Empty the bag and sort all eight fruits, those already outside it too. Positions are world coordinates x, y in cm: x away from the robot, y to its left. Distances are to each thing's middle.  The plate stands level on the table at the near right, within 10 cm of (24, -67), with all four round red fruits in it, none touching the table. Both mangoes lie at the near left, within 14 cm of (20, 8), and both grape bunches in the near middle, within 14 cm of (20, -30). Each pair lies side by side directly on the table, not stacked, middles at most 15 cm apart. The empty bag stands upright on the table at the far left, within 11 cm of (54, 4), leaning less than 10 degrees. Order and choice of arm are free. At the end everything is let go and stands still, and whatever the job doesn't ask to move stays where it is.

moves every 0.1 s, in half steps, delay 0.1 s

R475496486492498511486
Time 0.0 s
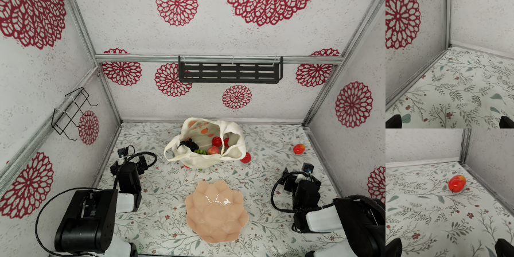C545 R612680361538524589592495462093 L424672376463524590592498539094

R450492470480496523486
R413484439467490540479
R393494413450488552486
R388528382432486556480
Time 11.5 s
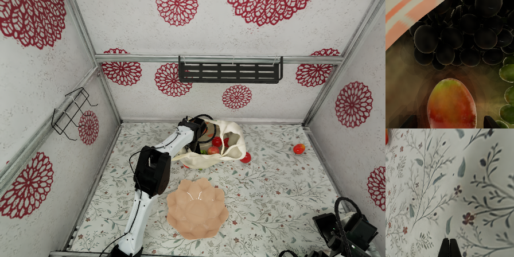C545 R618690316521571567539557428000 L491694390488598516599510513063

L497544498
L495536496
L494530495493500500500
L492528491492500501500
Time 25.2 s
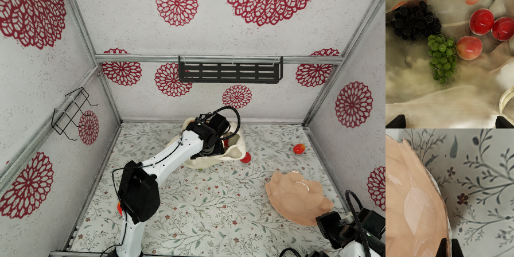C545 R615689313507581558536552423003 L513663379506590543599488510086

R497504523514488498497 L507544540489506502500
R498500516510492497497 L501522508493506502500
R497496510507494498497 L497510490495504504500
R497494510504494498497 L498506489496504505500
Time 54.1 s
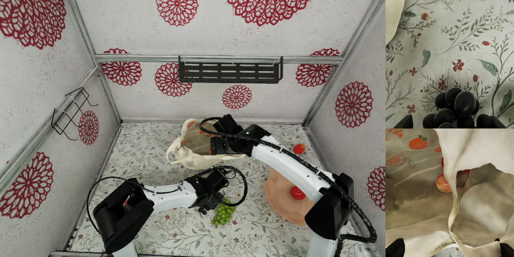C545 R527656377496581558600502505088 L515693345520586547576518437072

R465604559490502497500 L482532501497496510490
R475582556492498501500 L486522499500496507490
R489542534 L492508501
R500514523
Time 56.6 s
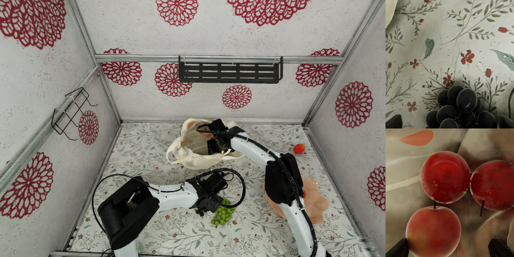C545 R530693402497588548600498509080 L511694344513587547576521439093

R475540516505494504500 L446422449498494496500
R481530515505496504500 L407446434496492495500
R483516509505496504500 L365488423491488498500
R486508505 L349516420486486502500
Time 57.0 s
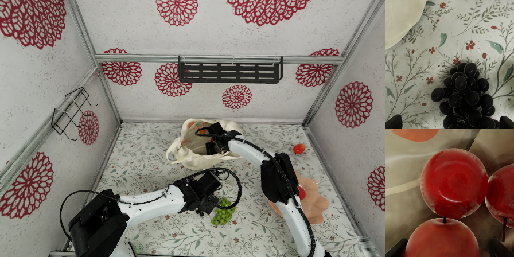C545 R528698404496587548599498511080 L500685336516586549579519441093

R487506500 L351514434484482498500
R490506497 L357506444485478493500
R489508494 L358484465483470489500
R489508494 L359472481480466490500
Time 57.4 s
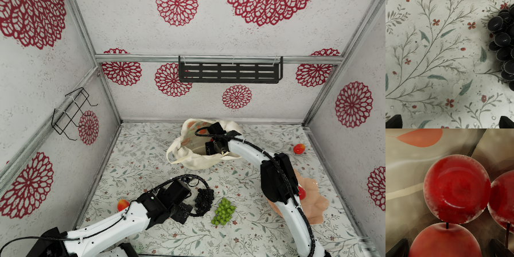C545 R528697405495587550599499511080 L475684329512587548588513455093

R494508495 L372456503478462489500
R494506495 L391444518478464486500
R495506496 L431434528485472483500
R495504496 L458440528489480484500
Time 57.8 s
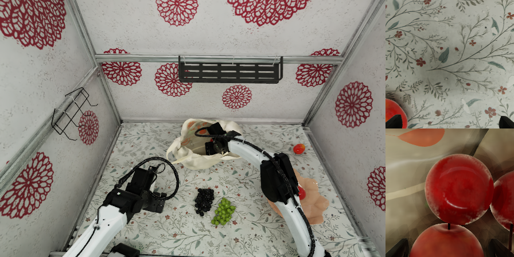C545 R527698405495587549599500512080 L452675335502589545599505484093

R497504498 L490470510491496488500
R500504497 L505486496492504491500
L510492490495506494500
L512490494499506494500
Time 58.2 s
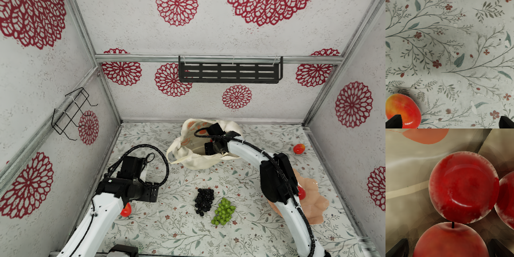C545 R527698404495587549599499512080 L450673336503591541599502488093

L510488500501506496500
L510488500501506496500
L507488500502504497500
L504494501
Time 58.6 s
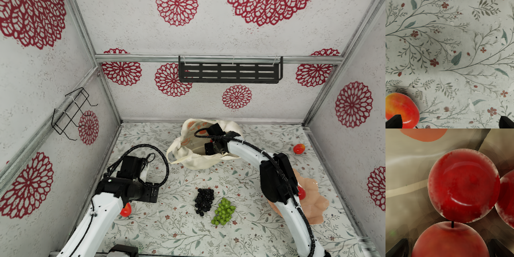C545 R527698404495587549599499512080 L450672336505591540599500486093

hold
hold
hold
hold
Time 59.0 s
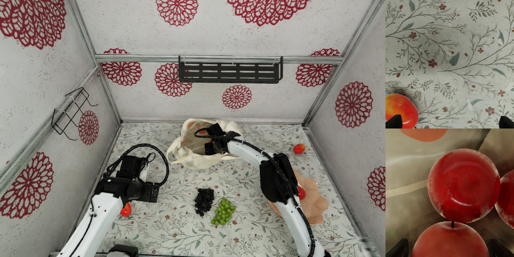C545 R527698404495587549599499512080 L451671336506591541599500486093

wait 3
R502498501500500500460
R502498501500500500460
R502498501500500500460
R502498501500500500460
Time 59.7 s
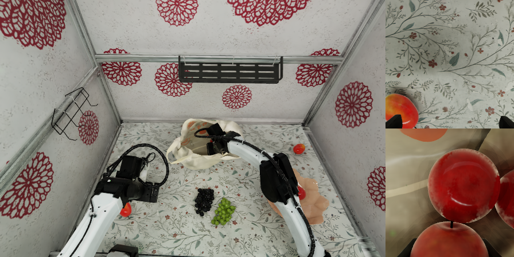C545 R527698404495587549599499512058 L451671336506591541599500486093

R502498501500500500460
R499498502500500500460
hold
hold
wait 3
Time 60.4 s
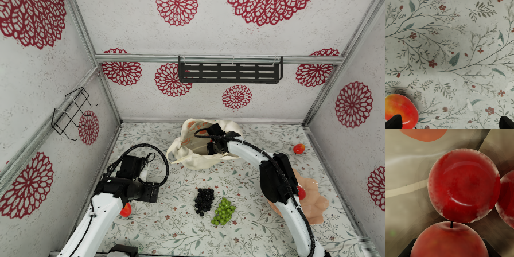C545 R527699404495587549599499512058 L451671336506591541599500486093

hold
hold
hold
R500482500
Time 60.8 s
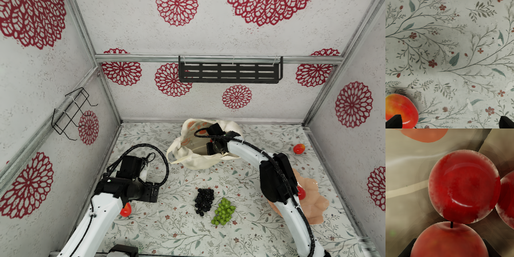C545 R527698404495587549599499512058 L451671336506591541599500486093

R500466500
R494428491
R491400483
R488376446502492501490
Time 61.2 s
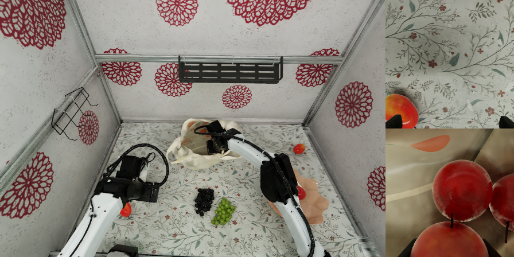C545 R526691405495587549599499512058 L451671336506591541599500486093

R484358412505484504490
R493354374505480504490
R496344364507478508490
R521368360507480510490
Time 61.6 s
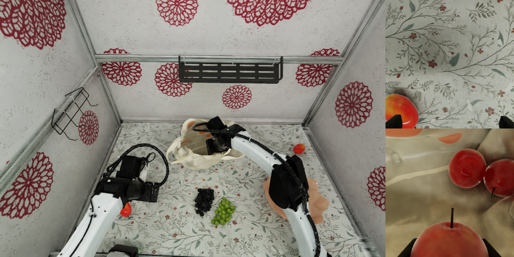C545 R524674389490587548598499520058 L451671336506591541599500486093

R548404358502484507490
R588454371500486503490
R612476392502488501490
R633494415506488499490
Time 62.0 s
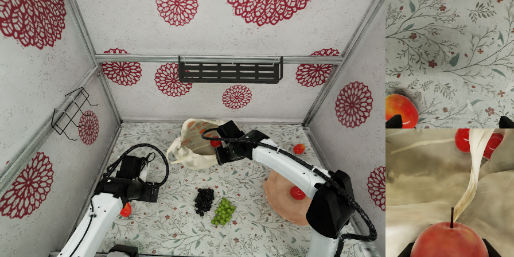C545 R536665366486588545596500528058 L451671336506591541599500486093

R642498435508488499490
R640504441510486500490
R637510439508484499490
R632516432506484499490
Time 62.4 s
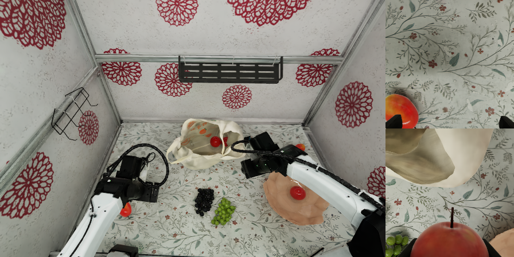C545 R562668354489589544596498529058 L451671336506591541599500486093

R627522429501482498490
R624530423497482500490
R621538417493480500490
R616548407487480500490
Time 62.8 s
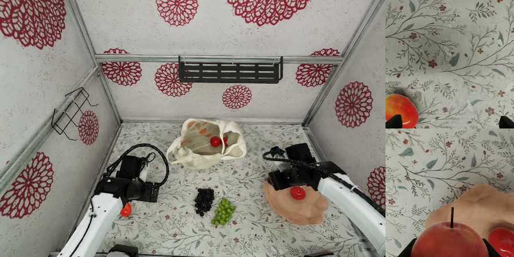C545 R587673344490590542596497529058 L451671336506591541599500486093

R610554402484478501490
R589568412484476501490
R569582422487476500490
R528586451493476502490
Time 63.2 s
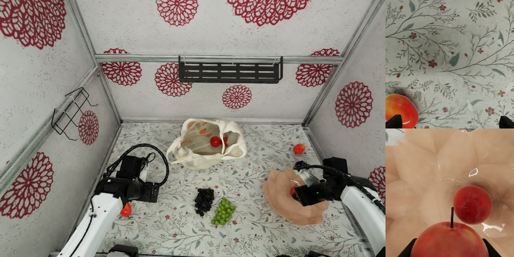C545 R608683331491594533596498530058 L451671336506591541599500486093

R501584478500478503490
R489564502506484502490
R490546510510490503490
R492522511512494501490
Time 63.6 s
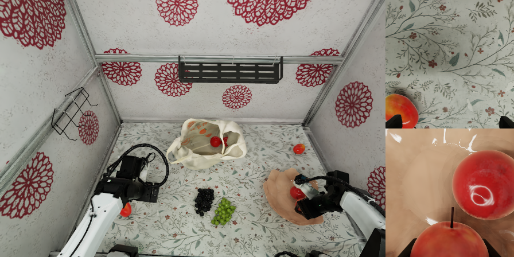C545 R609695328489595529593500537058 L451671336506591541599500486093

R492510507509496502490
R489504502508496503490
R487504498504496505490
R486506495504498505490
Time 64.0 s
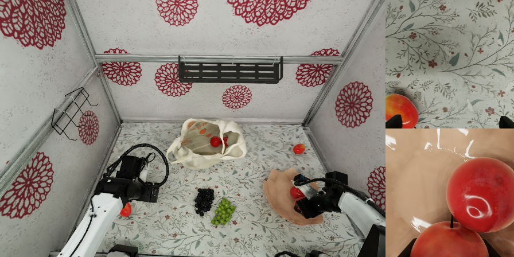C545 R610695329490595531593498537058 L451671336506591541599500486093

R486506492501498506490
R488504493
R492500497
R494498498
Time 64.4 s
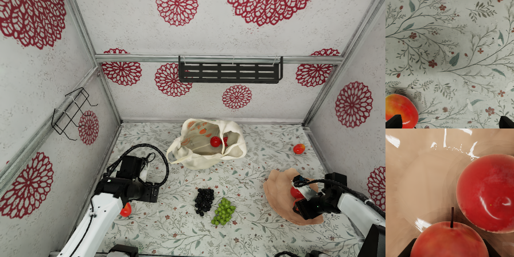C545 R608697328487594531593500538058 L451671336506591541599500486093

R497498498
hold
hold
hold
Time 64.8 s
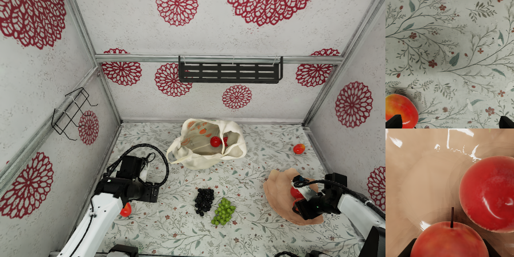C545 R608696328487594532592500538058 L451671336506591541599500486093

hold
R501500498500500500518
R501500498500500500518
R500500497500500500516
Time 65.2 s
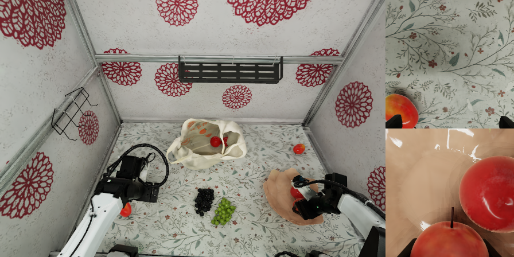C545 R608696328487594532592500538074 L451671336506591541599500486093

R500498497
R501486496
R502474494
R506440489
